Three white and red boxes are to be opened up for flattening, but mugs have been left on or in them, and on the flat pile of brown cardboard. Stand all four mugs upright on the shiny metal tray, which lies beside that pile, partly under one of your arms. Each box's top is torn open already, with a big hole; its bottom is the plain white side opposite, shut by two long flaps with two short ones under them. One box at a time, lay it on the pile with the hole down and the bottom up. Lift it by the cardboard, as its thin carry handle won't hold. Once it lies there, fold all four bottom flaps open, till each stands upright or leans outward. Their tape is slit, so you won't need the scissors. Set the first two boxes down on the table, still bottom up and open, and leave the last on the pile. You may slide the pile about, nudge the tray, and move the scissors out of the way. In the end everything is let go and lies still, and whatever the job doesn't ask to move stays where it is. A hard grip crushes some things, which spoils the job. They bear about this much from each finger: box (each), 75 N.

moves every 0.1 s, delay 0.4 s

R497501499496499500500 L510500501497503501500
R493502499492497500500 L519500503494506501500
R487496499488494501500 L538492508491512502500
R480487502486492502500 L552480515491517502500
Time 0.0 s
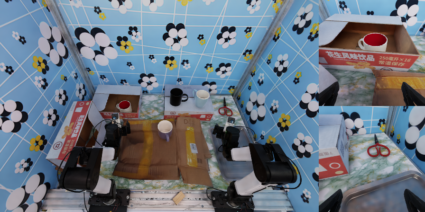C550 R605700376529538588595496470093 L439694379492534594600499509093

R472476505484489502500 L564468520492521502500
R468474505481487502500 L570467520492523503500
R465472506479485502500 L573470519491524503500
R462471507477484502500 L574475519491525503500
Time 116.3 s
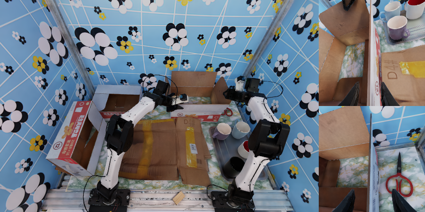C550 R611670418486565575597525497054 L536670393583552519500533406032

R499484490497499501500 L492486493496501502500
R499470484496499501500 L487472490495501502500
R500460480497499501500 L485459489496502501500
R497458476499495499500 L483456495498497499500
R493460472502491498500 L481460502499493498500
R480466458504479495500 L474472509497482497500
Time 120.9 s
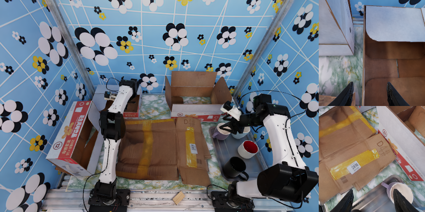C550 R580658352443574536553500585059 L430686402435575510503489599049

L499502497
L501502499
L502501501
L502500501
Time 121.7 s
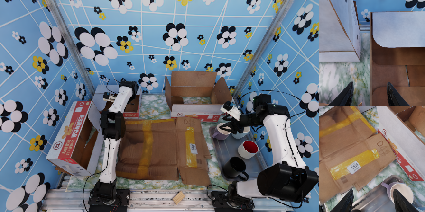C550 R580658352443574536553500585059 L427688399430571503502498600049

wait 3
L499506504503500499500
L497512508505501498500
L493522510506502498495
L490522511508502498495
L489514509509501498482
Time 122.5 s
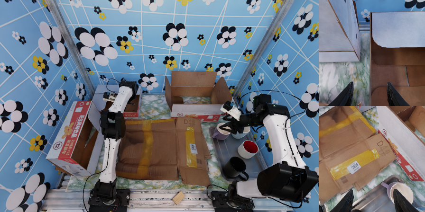C550 R580658352443574536553500585059 L427688399430571503502497600049

L489507507508500498485
L492498503506500499480
L495494500503500499488
L494494497501500499475
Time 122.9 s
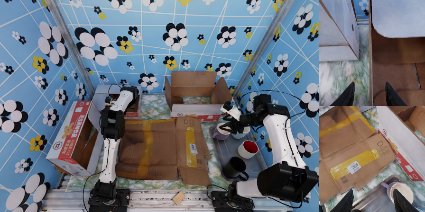C550 R580658352443574536553500585059 L425701399430571502503500600039

L494494495499499499481
L495495495499500500492
L496497495
L497485495
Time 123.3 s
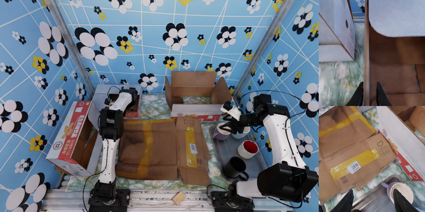C550 R580658352443574536553500585059 L424702400431572505503495600009

L498474493502499500500
L500464495504499499498
L501455499508500499498
L501458503509500499498
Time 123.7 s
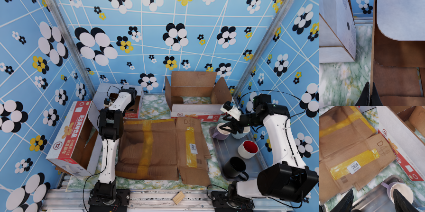C550 R580658352443574536553500585059 L424702400431572505503496600004

L502463505510500499498
L502471505509500499498
L501477505507499499498
L501479505507500499498
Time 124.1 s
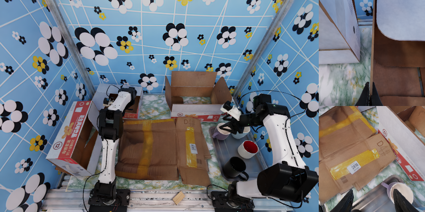C550 R580658352443574536553500585059 L424697398430572503504499600003

L502479505508500499498
L501483504507500499498
L501487504506500499498
L501495503503499500498
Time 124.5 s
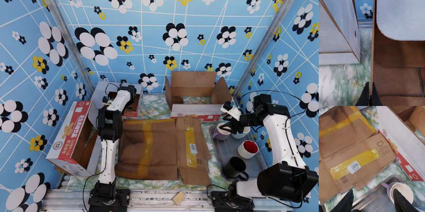C550 R580658352443574536553500585059 L424694398431572505504497600003

L501502502
L501504502
L500504501
L500505500
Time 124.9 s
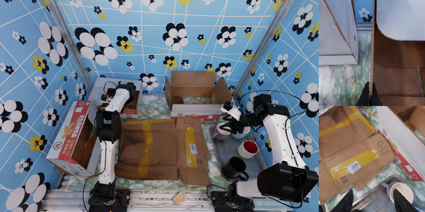C550 R580658352443574536553500585059 L424689399431572508503492600003

L500506500
L500506499
L499506500
L499506499
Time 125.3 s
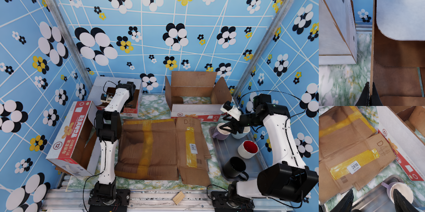C550 R580658352443574536553500585059 L424688399431572510503489599003

L499504499
hold
hold
hold
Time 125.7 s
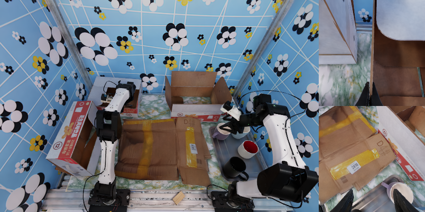C550 R580658352443574536553500585059 L424690399431572508502491600003

L501489496498503500498
L502477492496505501498
L506462491496514501498
L510448491497522501498
L517433485498535502498
L523424479496546503498
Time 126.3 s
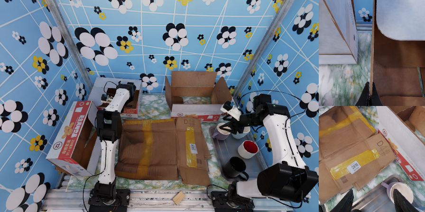C550 R580658352443574536553500585059 L424690398431572507503493600003

L523421474494553506498
L521423475495555508498
L516428477497555509498
L512430482500555509498
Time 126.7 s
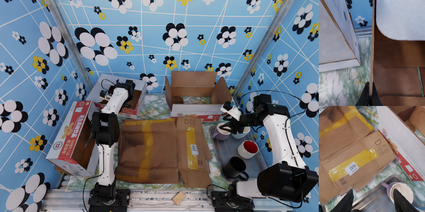C550 R580658352443574536553500585059 L426676394433571521526496596003

L512430484504556509498
L510429484506556509498
L513432483509554511498
L518434484511552512498
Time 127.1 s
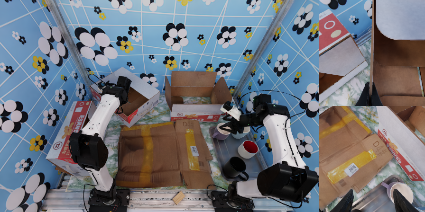C550 R580658352443574536553500585059 L430653382446569548570506571003

L525439485514549516498
L529441486517545519498
L535443485521541523498
L538448484523538525498
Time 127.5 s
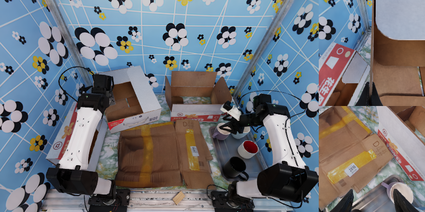C550 R580658352443574536553500585059 L428634372468564569594511533003

L542457483524534529498
L547462484524531531498
L551468484526527533498
L549469483528522534498
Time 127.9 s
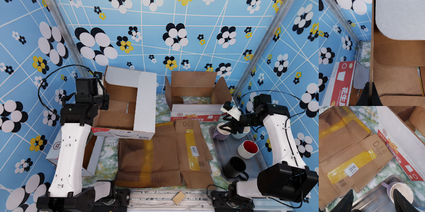C550 R580658352443574536553500585059 L433622365483552584596529501003

L549472481530519535498
L548473481532516534498
L550474480533516532498
L552476480533516530498
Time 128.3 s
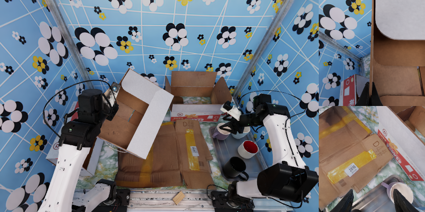C550 R580658352443574536553500585059 L450620357499538593578558477003

L553475479535517527498
L554475477535518524498
L552475475537520521498
L551473474539522518498
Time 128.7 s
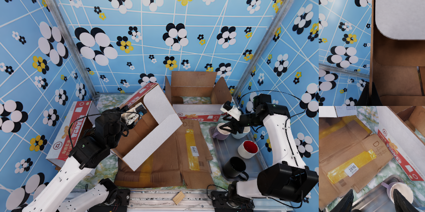C550 R580658352443574536553500585059 L470623350515520597542587475003

L547472472542524513498
L546470469545527509498
L540469466548530502498
L535469463550533496498
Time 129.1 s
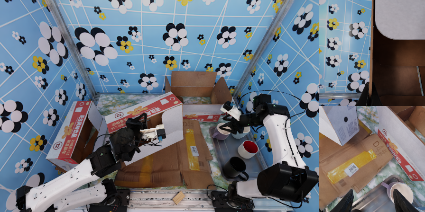C550 R580658352443574536553500585059 L487627344532506595510599490003

L525472464548532493498
L515472465547529491498
L507479471537521490498
L502490478529515491498
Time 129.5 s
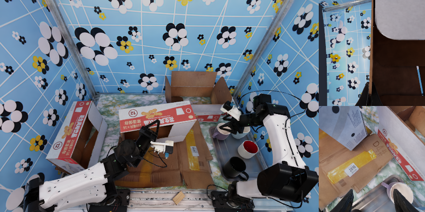C550 R580658352443574536553500585059 L503634339557486581492597523003

L497495483521509491498
L494502488515505492498
L494504488511503495498
L496507488509503498498
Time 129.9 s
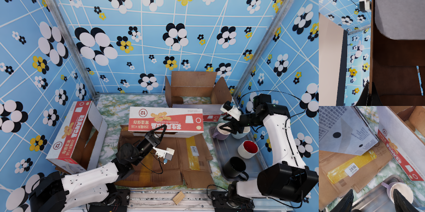C550 R580658352443574536553500585059 L508639338571469563499589545003

L497509486507502500498
L498512485505501502498
L497514480504501503498
L497516477502500503498
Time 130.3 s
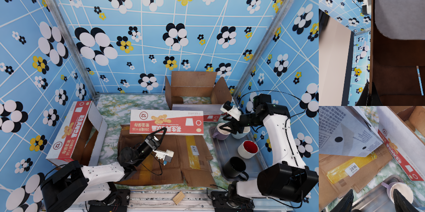C550 R580658352443574536553500585059 L507644337570462561503586550003

L498523477498499504514
L500529479494499506506
L500532481491499508511
L496524485491496505505
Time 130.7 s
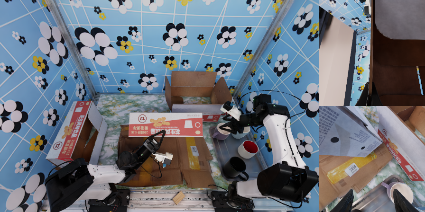C550 R580658352443574536553500585059 L506645334568458560505584553003

L493528486487493505517
L491529485485492504512
L489529484483491503519
L488527484482491500513
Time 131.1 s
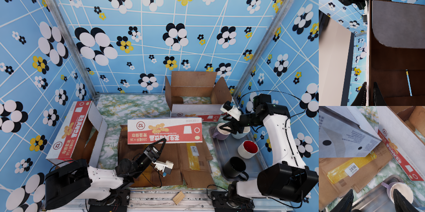C550 R580658352443574536553500585059 L507651327570465563503588547016

L488529484480491499523
L488531485479491498516
L488534486478491499524
L489536487477492499516
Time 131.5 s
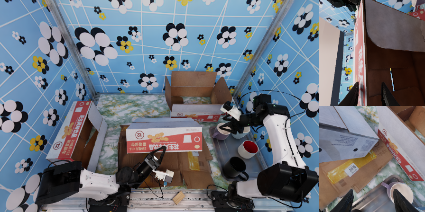C550 R580658352443574536553500585059 L507659320567478571497595532040

L492534490478494498519
L494530492480495498511
R495500500501499499500 L494530495480495498513
R491500501502499498500 L494532496480496498507
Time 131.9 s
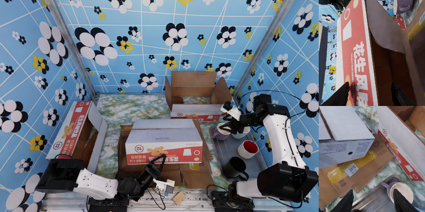C550 R580658352443574536553500585059 L506669312565495576494599512070

R474499501506497495500 L493536497479496499508
R459498502510495493500 L494540496478497499500
R439494500516493491500 L497535490479500497500
R429491502519493490500 L499529485481501496500
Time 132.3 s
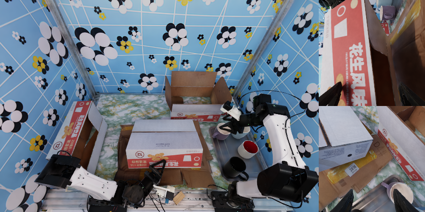C550 R580658352443575535552500585059 L506677308563509577495600492088

R422492501520491489500 L502514475488507494500
R419493502521491489500 L504500468495511492500
R422496501520490489500 L504491465499514490500
R424498500518490490500 L501488467501514490500
